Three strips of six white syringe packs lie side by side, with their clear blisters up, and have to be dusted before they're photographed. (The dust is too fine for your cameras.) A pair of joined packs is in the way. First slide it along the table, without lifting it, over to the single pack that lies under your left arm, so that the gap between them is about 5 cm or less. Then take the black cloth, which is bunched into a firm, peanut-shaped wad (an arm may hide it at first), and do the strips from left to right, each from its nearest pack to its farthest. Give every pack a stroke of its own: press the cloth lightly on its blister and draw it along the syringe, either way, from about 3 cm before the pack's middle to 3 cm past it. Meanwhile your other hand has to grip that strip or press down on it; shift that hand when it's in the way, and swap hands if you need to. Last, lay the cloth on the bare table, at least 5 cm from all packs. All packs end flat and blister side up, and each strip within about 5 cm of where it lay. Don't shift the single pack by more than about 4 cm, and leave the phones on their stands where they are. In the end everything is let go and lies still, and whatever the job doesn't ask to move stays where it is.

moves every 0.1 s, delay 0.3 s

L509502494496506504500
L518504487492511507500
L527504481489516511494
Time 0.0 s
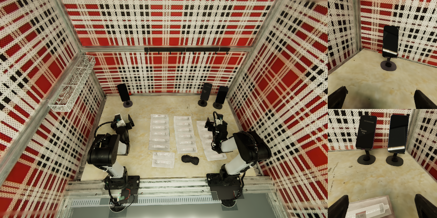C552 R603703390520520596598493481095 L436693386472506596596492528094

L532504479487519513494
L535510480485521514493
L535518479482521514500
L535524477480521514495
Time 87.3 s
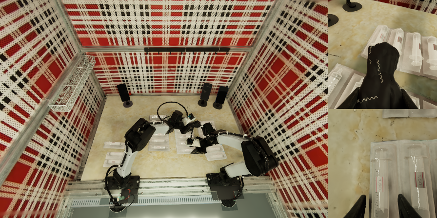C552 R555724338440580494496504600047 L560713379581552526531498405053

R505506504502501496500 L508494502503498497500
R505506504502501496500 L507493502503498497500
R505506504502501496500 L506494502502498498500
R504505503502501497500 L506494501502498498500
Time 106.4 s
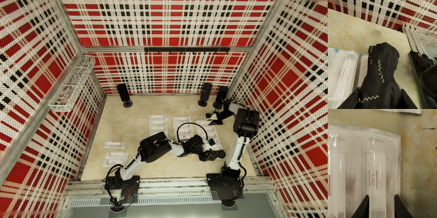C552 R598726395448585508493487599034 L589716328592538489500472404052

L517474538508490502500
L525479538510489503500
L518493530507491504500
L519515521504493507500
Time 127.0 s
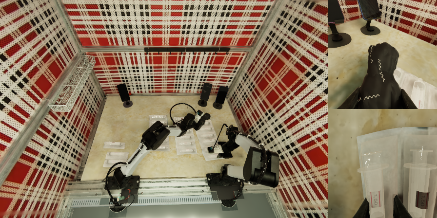C552 R599727331476597496490501600031 L581715395580531551556491417052

L488483499
L489480499
L490477500
L491475500
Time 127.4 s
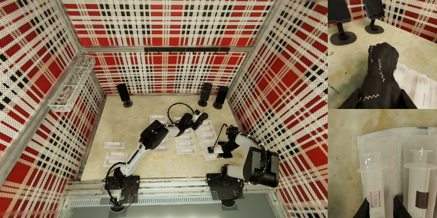C552 R599727331476597496491502600031 L579715395579533551556491418052

L491472501
L491471501503501499500
L492473501503501499500
L492476501503501499500
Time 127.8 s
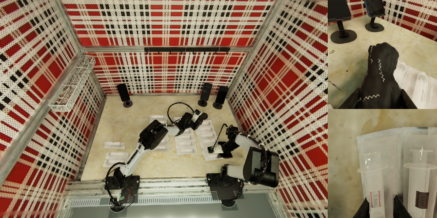C552 R599727331476597496491502600031 L578714395579535550556491418052

L493479500503501499500
L494480499503501499500
L494480499503501499500
L494479500503501499500
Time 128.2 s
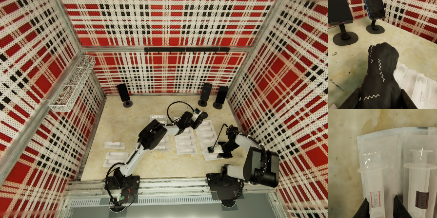C552 R599727331476597496491502600031 L578712395579535551557491418052

L495480501503501499500
L497485501503501499500
L499495499
L500504498
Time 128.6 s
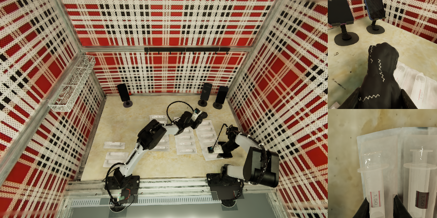C552 R599727331476597496491502600031 L576709395579534551557492418052

L501507498
L501505499
L501504499
L501504499
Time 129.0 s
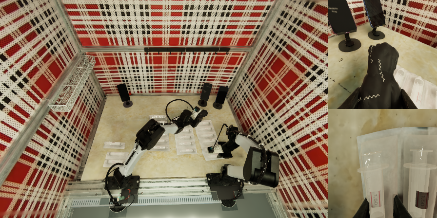C552 R599727331476597496491502600031 L576706396579533551556494417051

L501504499
L501504499
L501503500
L501504500
L500503500
R500494499500499500515 L490504510498497501500
R500489499500499500515 L479505521496494503500
R500475499500500500511 L472505528494493505500
R499463498 L466505533493491506500
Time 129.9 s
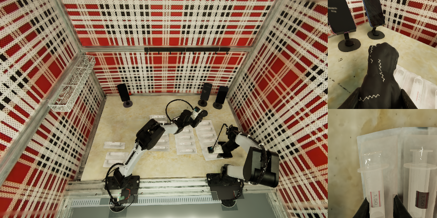C552 R599727331476597496491502600035 L576706396579533551556494417051

R499456496 L467500533493491505500
R497465492497500501500 L479493524495494503500
R496475487495500502500 L480489525495494503500
R496482486494500502500 L477489528495493503500
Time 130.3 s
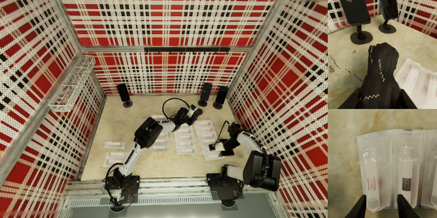C552 R600716334477597501491497600045 L566711404573541555563493422051

R497482489495500502500 L471490532494492504500
R498486493 L465494536493490505500
R498492494 L464498536492490506500
R498498493 L468501531491491506500
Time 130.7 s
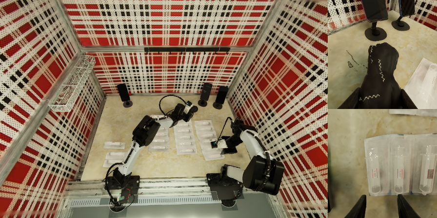C552 R599709333476597498491500600045 L559709412568546558567492427051

R498499495 L469507529491491506500
R499499497 L467515528489491507500
R499499497 L472521522489492507500
R499500498 L471524523489492508500
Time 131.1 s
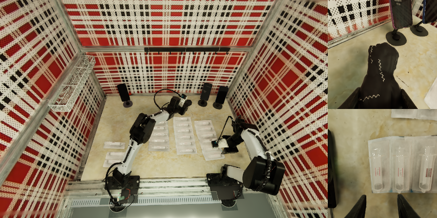C552 R599707332476597496490501600045 L549704423561549562574492433051

L471523524490492508500
L478519519492493506500
L483524516493494505500
L488529513493495505500
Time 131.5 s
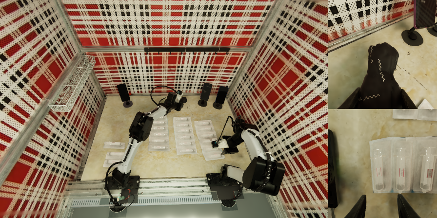C552 R599707331476597496490501599045 L541706431555556562578491439051

L493529512494496504500
L495529509495497503500
L495525508496497503500
L495519508497497502500
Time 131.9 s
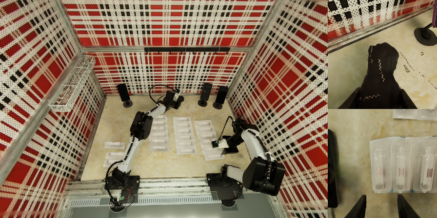C552 R599707331476597496490501600045 L539711436551560562581491442051

L496515509498497501500
L495511507499497501500
L495511507499497501500
L496512508499497501506
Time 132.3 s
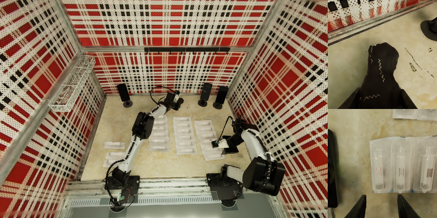C552 R599707331476597496490501600045 L539717437550562560581491442051

L497514509499497501500
L497514509499497501500
L496511507499497501500
L495507506499497501500
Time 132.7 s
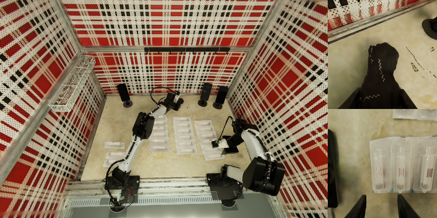C552 R599707331476597496490502600045 L539718437550562560581491442051

L495504506500497501500
L495504506500497501500
L495504506500497501500
L496504505
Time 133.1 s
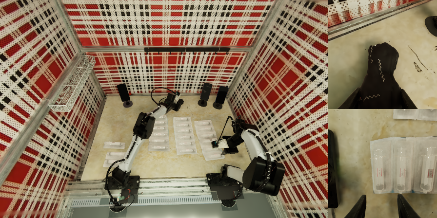C552 R599707331476597496490502600045 L539720437550563560581491442051

L496505503
L497504501
L498503499
hold
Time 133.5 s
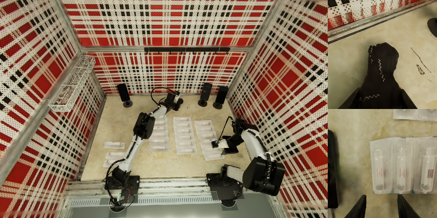C552 R599707331476597496490502600045 L539720439548562561582492444051

hold
hold
L501501499499500500530
L500501499499500500530
L501500499499500500518
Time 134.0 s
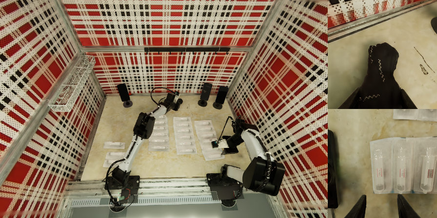C552 R599707331476597496490502600045 L538721439548563561583492444051

hold
hold
hold
L501489501502501499500
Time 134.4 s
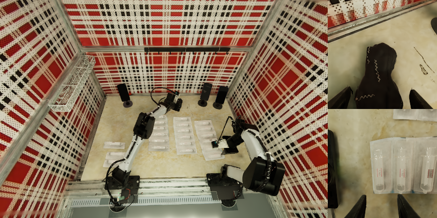C552 R599707331476597496490502600045 L538721439548563561583491445081

L502477502504501498500
L502454502507501496500
L502432503510501494500
L494418490512501493500
L494421490512501493500
L487419480513501493500
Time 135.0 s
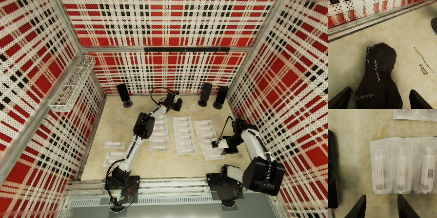C552 R599707331476597496490502600045 L538720439548563561583491445081

L492435490513501493500
L494459492509501495500
L499470500507501496500
L499478500506501497500
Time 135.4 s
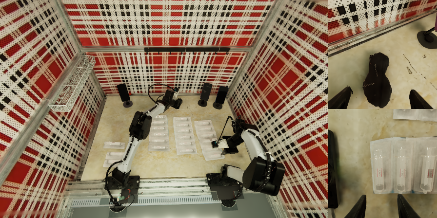C552 R599707331476597496490502600045 L535703434550558565582492444081

L499479499505501497500
L499480499505501497500
L500478499505501497500
L501477500505501497500
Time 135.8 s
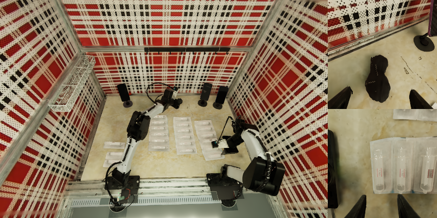C552 R599707331476597496490502600045 L535702434550555566583492444081

L501481500504501498500
L501491500
L500502499
L500509499
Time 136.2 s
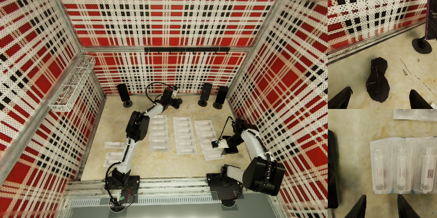C552 R599707331476597496490502600045 L534695434552551569582492443081

L500509499
L500509499
L500509499
L499509499
L500508499
L499508499
L499508499
L500508499
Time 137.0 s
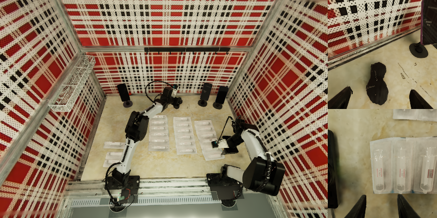C552 R599707331476597496490502600045 L535694434553550569582493443081

L500507500
L500506500
L500506500
L500505501
L500505501
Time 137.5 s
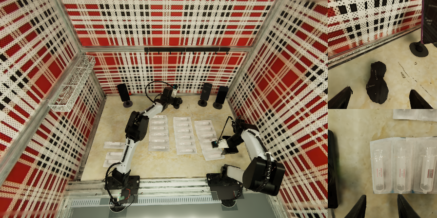C552 R599707331476597496490502600045 L534694434553550569582493443081

L500504501
L500504501
L500502501
hold
hold
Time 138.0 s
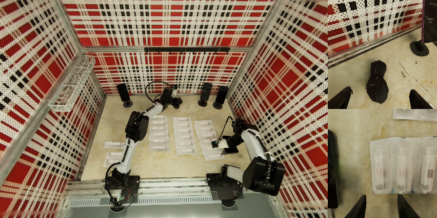C552 R599707331476597496490502600045 L534696434552551568582492443081

L500498500
L500498500
L500498500
L500498500
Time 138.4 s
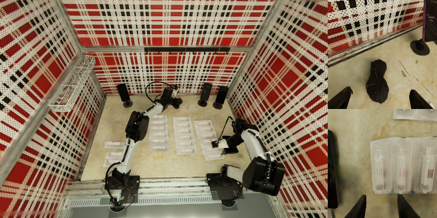C552 R599707331476597496490502600045 L534696434552551568582492443081

L500498500
